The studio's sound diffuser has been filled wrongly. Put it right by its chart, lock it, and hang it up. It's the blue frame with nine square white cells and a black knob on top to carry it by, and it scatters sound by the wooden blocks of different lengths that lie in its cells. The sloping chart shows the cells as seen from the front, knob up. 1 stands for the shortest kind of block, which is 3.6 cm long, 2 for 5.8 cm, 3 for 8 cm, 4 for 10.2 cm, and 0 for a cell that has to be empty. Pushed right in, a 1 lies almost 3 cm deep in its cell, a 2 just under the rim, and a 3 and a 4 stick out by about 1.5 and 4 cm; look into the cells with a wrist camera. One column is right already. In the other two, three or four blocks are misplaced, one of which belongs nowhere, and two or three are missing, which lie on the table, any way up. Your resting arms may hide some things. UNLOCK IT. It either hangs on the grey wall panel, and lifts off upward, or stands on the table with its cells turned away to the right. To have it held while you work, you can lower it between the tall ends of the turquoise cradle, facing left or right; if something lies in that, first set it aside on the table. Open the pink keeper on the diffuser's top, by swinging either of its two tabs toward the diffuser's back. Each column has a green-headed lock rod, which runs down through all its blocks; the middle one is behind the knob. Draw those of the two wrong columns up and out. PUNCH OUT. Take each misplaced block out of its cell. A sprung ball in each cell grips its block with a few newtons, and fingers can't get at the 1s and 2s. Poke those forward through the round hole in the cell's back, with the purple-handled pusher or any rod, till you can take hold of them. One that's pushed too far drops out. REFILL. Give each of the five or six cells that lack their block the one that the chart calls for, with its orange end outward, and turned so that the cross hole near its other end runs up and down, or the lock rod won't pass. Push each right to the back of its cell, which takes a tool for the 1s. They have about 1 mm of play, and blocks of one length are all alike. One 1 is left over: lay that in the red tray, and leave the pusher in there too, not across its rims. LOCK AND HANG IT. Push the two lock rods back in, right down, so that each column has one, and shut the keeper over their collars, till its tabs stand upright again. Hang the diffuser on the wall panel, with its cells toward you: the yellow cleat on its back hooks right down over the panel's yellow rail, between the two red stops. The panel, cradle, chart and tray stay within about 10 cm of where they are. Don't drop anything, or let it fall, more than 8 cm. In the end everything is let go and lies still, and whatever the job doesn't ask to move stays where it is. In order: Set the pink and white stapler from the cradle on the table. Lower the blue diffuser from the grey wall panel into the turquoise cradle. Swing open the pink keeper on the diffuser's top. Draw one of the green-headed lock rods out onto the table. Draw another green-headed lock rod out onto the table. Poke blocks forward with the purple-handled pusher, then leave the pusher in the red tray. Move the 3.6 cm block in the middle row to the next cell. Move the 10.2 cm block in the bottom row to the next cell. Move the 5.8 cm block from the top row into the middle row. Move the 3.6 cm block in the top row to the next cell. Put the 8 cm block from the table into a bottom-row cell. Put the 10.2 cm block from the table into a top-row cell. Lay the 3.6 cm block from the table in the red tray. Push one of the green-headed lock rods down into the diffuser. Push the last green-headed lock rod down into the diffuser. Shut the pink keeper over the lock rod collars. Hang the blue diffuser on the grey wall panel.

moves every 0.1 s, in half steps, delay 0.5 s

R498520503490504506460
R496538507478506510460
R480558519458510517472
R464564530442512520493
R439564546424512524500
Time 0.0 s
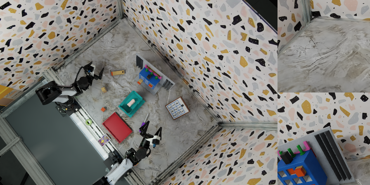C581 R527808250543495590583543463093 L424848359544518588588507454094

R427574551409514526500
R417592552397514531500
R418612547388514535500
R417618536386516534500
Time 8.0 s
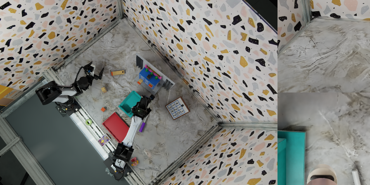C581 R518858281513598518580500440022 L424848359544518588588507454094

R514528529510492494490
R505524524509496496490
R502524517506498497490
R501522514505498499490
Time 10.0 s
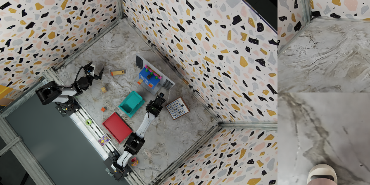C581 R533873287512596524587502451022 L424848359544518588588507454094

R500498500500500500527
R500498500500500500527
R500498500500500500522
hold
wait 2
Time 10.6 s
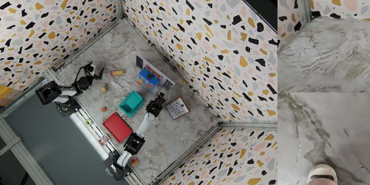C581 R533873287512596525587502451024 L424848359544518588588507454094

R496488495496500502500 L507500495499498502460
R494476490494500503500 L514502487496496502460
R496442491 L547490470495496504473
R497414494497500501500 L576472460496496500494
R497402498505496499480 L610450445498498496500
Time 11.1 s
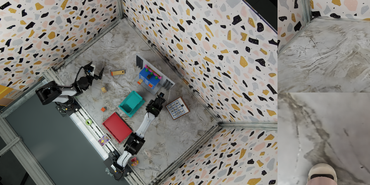C581 R533873287512596525587502451047 L424848359544518588588507454094

R493398496514492496480 L621444438498498496500
R483398486526484494489 L628450430495498501500
R475390483540476491500 L628460430494498506500
R455384458558464487500 L626462429494498506500
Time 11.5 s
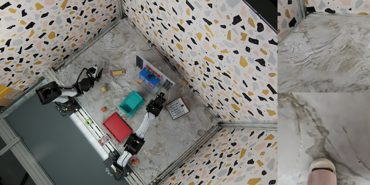C581 R533868288511597523587502451047 L432848353548521586586509450049

R446378446576454484500 L626464429496500507500
R428368424591444483500 L627462427496500507500
R419352419601438480500 L629458428497502505500
R414350416605436477500 L616462435497502505500
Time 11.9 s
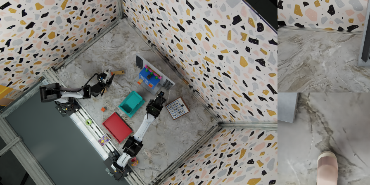C581 R530858286509595531590505457028 L457836340555519581582504443049

R407356412603434476500 L604466442497500505500
R413374418593440479500 L581476454499500506500
R417392423582444482500 L570482462500498504500
R427412438566452485500 L547490474
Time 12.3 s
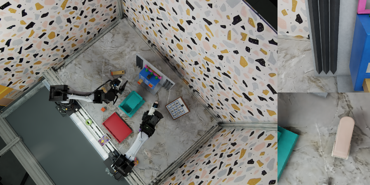C581 R519846268502579561596515478028 L481828326560520578579501439049

R435428444555460485500 L535494483501496503500
R447446460541468489500 L519496490
R460460470530476492500 L512496495
R470472480520484493500 L507498500
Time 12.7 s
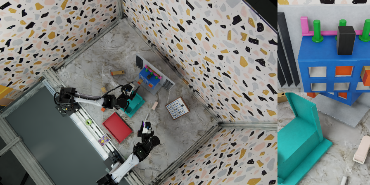C581 R509830252491545589599510505028 L498821316563520575576499435049

R478482485515490495500 L504500500
R484486488509494496500
R486488492506494497500
R490490494506496497500
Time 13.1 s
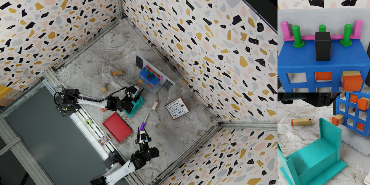C581 R503822244480526594598503520028 L503820314564521574576500435049

R490492494505496499500
R491492495
R491494495
R495496497
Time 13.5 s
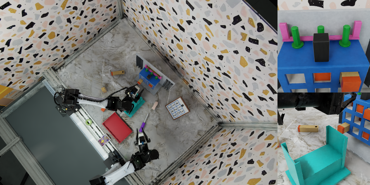C581 R502821243477522595597501523028 L503820314563521575576500435049

hold
hold
hold
hold
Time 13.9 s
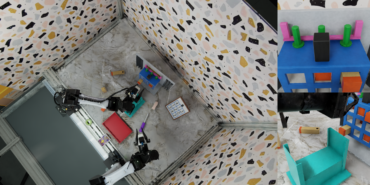C581 R501820243476520595597500524028 L503820314562521576577501437049

L508500509500502500500
L517500519500504500500
L536502541
L554504563
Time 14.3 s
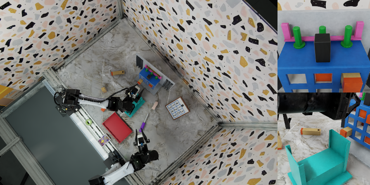C581 R501819242476520595597499525028 L504820314562521576578500437049

L561504579
L558506579
L550504561502506501500
L547500547502508501500
L536498534503508499500
L528498528503506499500
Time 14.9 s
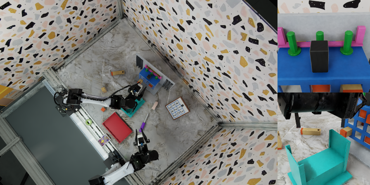C581 R501819242476520595597499525028 L510821322561521576578500438049

L518498522
L515494518
L511494513
L507494511
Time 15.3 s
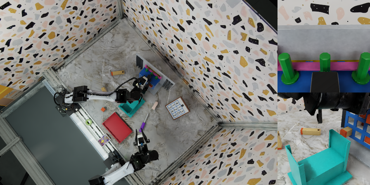C581 R501819242476520595597499525028 L517822330561521576578500438049

L506496510
L506498510
L506498510
L506498510
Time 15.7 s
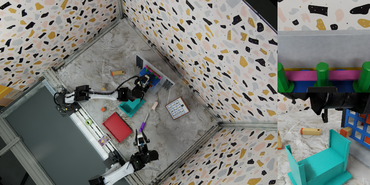C581 R501819242476520595597499525028 L518822332561521576578500437049

L504498509
L502498504
hold
hold
hold
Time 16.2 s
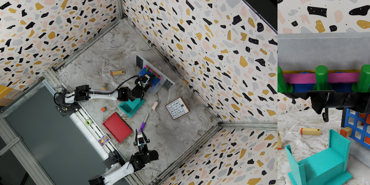C581 R501819242476520595597499525028 L519822333562521576578501437049

hold
hold
L499502497500500500460
L499502497500500500460
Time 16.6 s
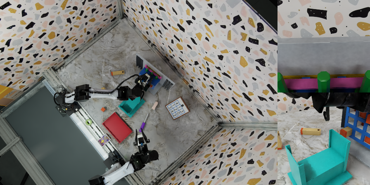C581 R501819242476520595597499525028 L519822334562520575577500436049

L499502497499500502470
L498502499499500502479
L498502499499500502479
L498502499499500502479
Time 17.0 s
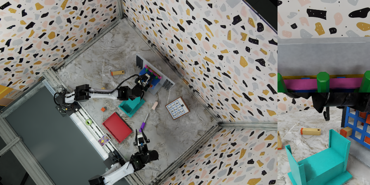C581 R501819242476520595597499525028 L519822334563520575577500436030

hold
hold
hold
hold
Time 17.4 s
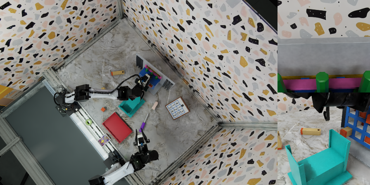C581 R501820242476520595597499525028 L519822334563520575577500436022

L504494498499502497490
L507484495499504495490
L506478494499504495490
L505472496499504497490
L504464498
L501456498500500500490
L500448500
L500440500
L500436500505502496490
L501432498506502494490
L501432498507502492490
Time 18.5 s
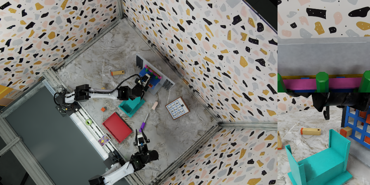C581 R501820242476520595597499525028 L519822334562522575577500436022

L500434500506502490490
L500434500506502490490
L500434500506502490490
L500434500506502490490
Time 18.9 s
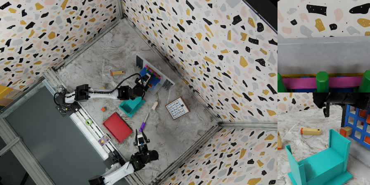C581 R501820242476520595597499525028 L519821334561525575577501436022

L500434500507502488490
L498434499507502488490
L498434499505500487490
L498428499504500489490
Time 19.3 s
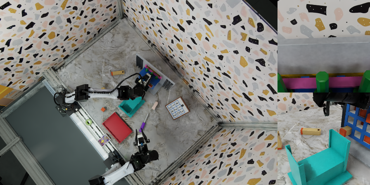C581 R501820242476520595597499525028 L519821334561526575577502436022

L498422499505500487490
L497422501504500484490
L496424502503498479490
L496426502500498477490
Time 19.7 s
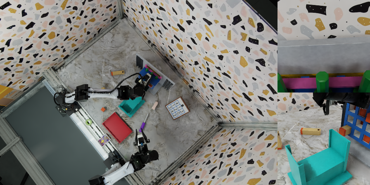C581 R501820242476520595597499525028 L519821334561526575577503436022

L496426502500498477490
L496428502500498477490
L496428502501496475490
L496428502501496475490
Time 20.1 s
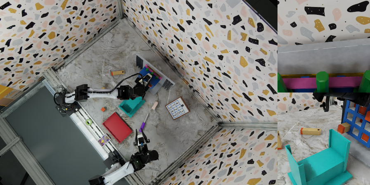C581 R501820242476520595597499525028 L520819333561527574575508435022

L496430502500496477490
L496432502500496477490
L496442502500496479490
L495462504500496484490
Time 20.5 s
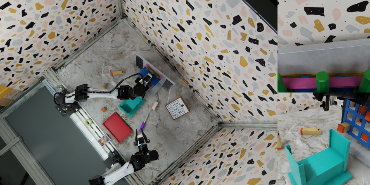C581 R501820242476520595597499525028 L520819333561527574575508435022

L498490503500496493490
L501510505
L502516504
L502514504
L496508495
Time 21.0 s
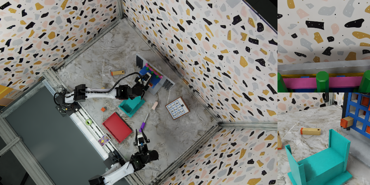C581 R501820242476520595597499525028 L519809333564522574576501435022

L490502485
L480484470
L469468457500502504490
L463454444500514504490
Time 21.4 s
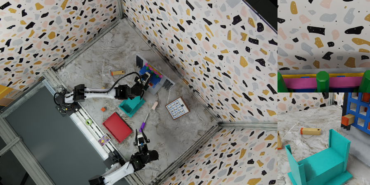C581 R501820242476520595597499525028 L519808333563521575576500435022

L459448431499526506490
L461466427501546510490
L470492428504562514490
L473522415508586518490
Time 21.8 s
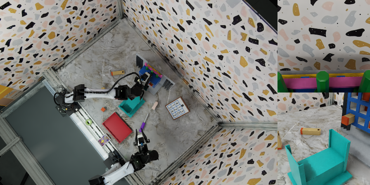C581 R501820242476520595597499525028 L518806332562519576577499437022

L472536403510604519490
L465536397510616519490
L459524391508622514490
L452514383506626510490
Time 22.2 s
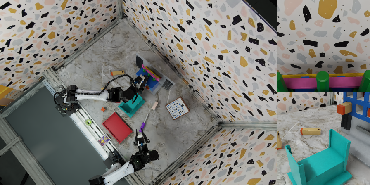C581 R501820242476520595597499525028 L510792322573515566567495426022

L444512373505630507490
L439520373504628509490
L434530374503626511490
L436542387501614514490
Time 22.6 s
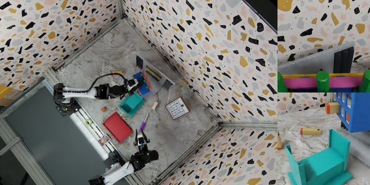C581 R501820242476520595597499525028 L504794314594520529529501404022

L438540400500602516490
L448530417499584513490
L461526432499572511490
L473542450496556511490
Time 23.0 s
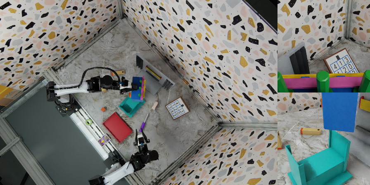C581 R501820242476520595597499525028 L497789303597518481480504402022

L481560464494542515490
L487576474492530518490
L491580479491524520490
L490582481490520522490
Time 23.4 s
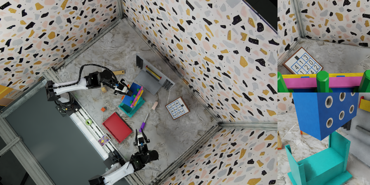C581 R501820242476520595597499525028 L491787293584519449447508416022

L492584482490520522490
L491580483490518522490
L492570482491518520490
L492566482491518520490
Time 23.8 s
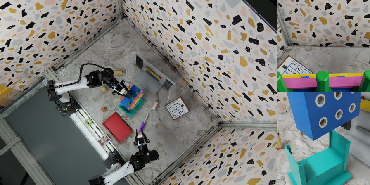C581 R501820242476520595597499525028 L490787291579518441439511421022

L491564483491518520490
L491564483491518520490
L491564483491518520490
L491560483489516519490
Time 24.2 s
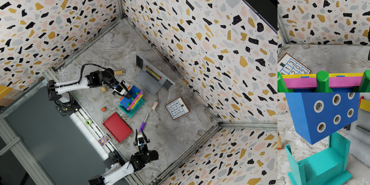C581 R501820242476520595597499525028 L490790291578519441439510422022

L490546485491514516490
L489524487494512510490
L490500490496508502490
L492490493
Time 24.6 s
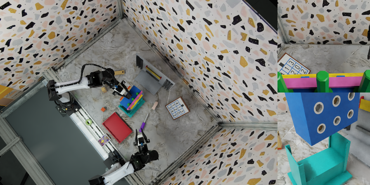C581 R501820242476520595597499525028 L490792290577520439437509423022

L497488498
L498490499
L499490502
L499490502
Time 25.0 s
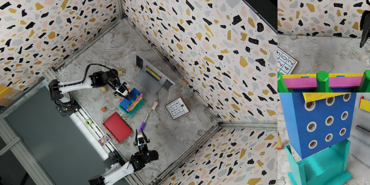C581 R501820242476520595597499525028 L489800289572524435433501426022

L500490500
L500492500
L500492500
L500492500
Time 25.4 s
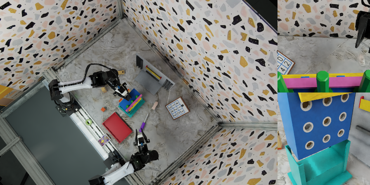C581 R501820242476520595597499525028 L489799288571523434432501427022

L500492500
L500492500
L500492500
L500492500
L500492500
L500492500
L500494500
L500494500
L500498500498498499490
L500502500
L502512501
L500526500
L502540501
L500548500
L502558501500498504490
L502568501
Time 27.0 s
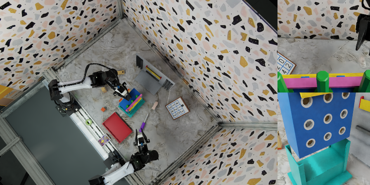C581 R501820242476520595597499525028 L489797288572521434432502427022

L503578502
L503578502
L507582500499498506490
L511592501499498511490
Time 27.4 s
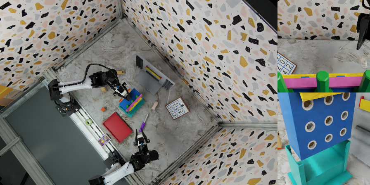C581 R501820242476520595597499525028 L489800288572521434432503427022

L513598505501496514490
L515606506502494517490
L515606506501494519490
L515612506501494522490
